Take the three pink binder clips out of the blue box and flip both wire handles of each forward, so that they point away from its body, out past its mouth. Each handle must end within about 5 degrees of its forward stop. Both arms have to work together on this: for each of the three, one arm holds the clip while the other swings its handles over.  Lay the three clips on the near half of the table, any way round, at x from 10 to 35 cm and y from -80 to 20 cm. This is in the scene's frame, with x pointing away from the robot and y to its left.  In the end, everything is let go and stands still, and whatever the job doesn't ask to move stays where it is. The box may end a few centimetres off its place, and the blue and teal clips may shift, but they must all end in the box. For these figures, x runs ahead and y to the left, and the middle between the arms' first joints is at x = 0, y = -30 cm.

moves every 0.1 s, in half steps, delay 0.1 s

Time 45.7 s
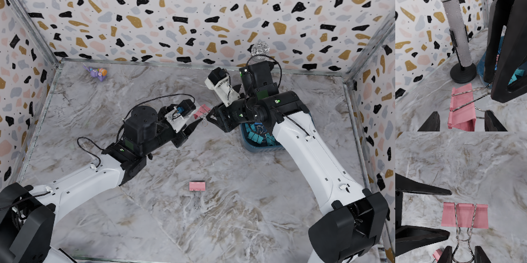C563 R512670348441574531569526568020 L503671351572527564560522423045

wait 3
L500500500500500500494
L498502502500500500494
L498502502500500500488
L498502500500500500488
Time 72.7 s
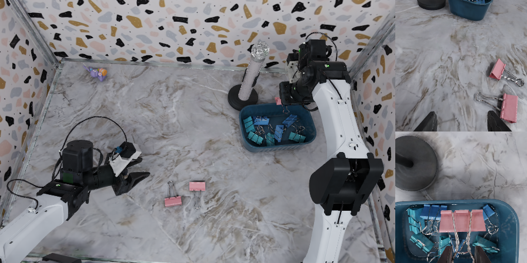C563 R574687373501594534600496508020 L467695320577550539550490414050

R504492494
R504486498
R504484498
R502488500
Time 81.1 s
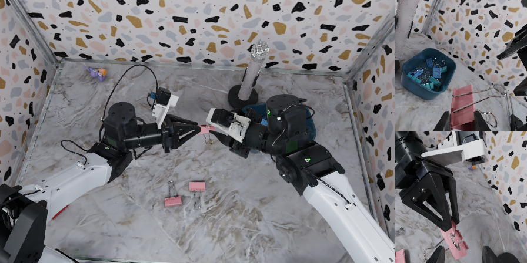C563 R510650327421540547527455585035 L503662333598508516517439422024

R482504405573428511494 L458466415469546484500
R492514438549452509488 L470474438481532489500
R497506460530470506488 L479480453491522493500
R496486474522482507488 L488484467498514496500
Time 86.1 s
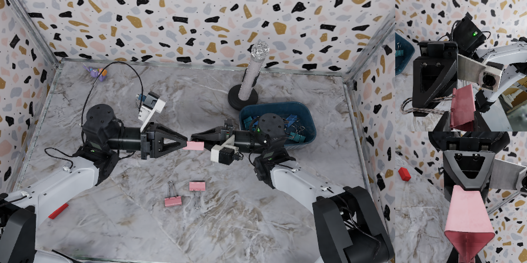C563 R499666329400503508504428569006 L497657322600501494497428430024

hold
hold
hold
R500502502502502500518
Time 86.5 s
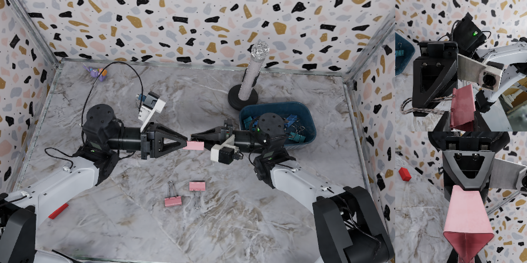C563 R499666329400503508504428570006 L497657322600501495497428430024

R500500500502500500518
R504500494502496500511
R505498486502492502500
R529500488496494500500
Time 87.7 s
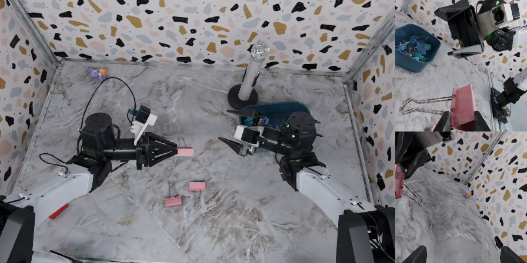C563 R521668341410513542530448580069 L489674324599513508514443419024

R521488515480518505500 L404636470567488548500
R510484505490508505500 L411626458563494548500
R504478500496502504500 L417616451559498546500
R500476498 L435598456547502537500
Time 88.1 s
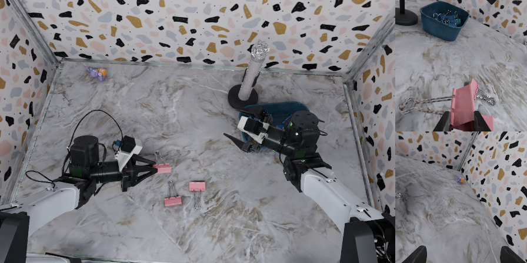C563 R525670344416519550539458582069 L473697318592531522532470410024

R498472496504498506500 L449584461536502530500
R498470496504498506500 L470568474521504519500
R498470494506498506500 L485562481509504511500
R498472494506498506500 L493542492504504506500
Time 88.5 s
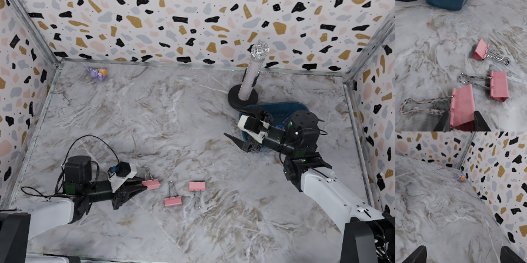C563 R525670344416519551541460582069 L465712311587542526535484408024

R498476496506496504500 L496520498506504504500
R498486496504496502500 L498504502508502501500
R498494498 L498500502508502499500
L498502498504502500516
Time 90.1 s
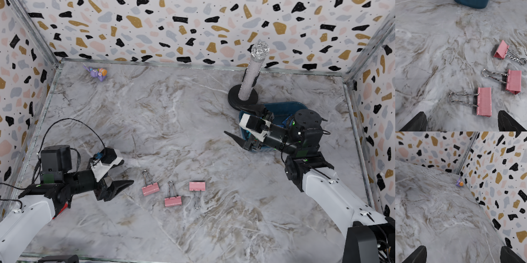C563 R525666343415516550540458582069 L453697320573554541554491416070

L484492525489482509500
L495498510490490505500
L500498504492496503500
L502496502
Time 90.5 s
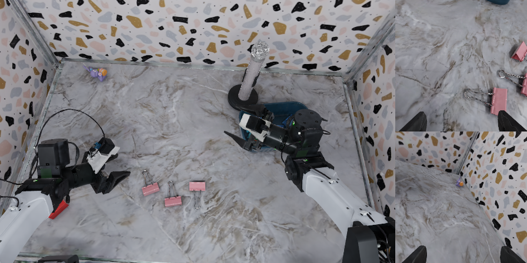C563 R525666343415516550540458582069 L451697322568558545560490421070

L502492504
L504492504
L504492504
L504492502
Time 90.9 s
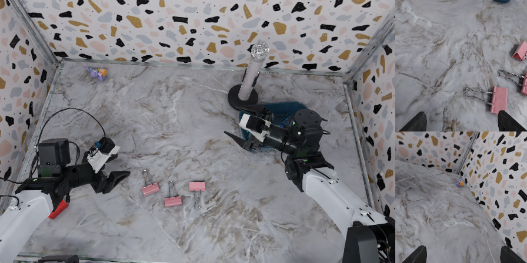C563 R525666343415517550540458582069 L450697323567559544561490422070

L502496500
hold
hold
hold
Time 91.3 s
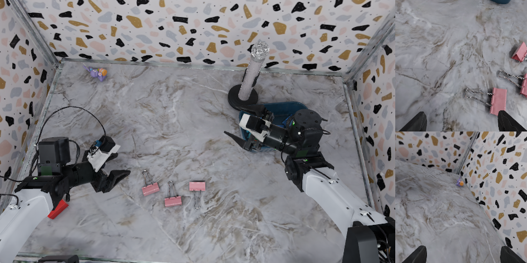C563 R525666343415517550540458582069 L451696323567560544561489422070

hold
hold
hold
hold
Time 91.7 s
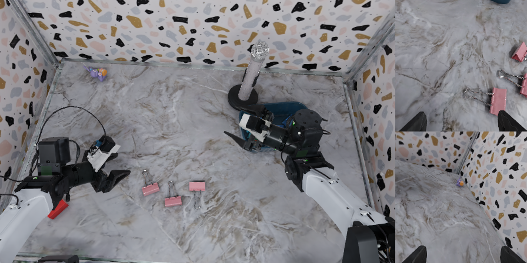C563 R525666343415517550540458582069 L451696323567560544561489422070

hold
hold
hold
hold
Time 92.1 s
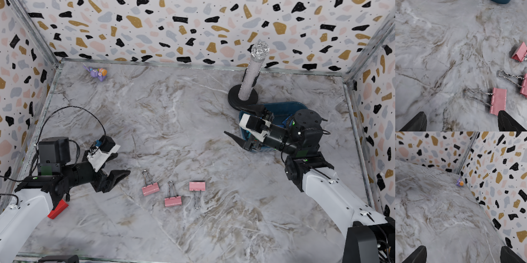C563 R525666343415517550540458582069 L451696323567560544561489422070

hold
hold
hold
hold
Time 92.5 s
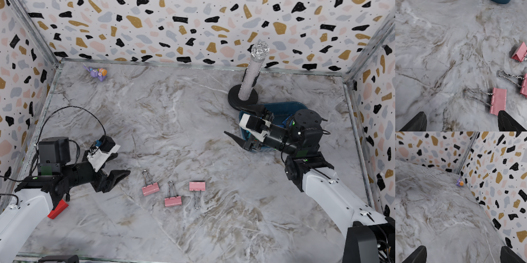C563 R525666343415517550540458582069 L451696323567560544561489422070

done
